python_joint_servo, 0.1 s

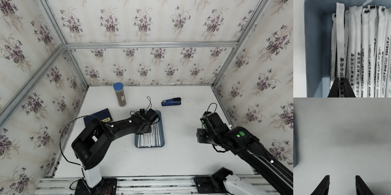R joints 26 56 51 -63 15 29, 204 -245 166, 46 -4 -89, -9 -100 0, 40. L joints -44 107 66 -34 -17 -43, 308 75 39, 39 4 -92, 3 -100 -3, 7. Camera -60 51 789, 65 -1 -76, -2 -100 0
right.servo_j([0.455, 0.980, 0.893, -1.099, 0.254, 0.511])
right.gripper.move(0.040)
left.servo_j([-0.774, 1.860, 1.151, -0.592, -0.289, -0.759])
left.gripper.move(0.007)

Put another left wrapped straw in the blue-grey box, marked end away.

left.servo_j([-0.783, 1.872, 1.130, -0.545, -0.293, -0.766])
left.gripper.move(0.005)
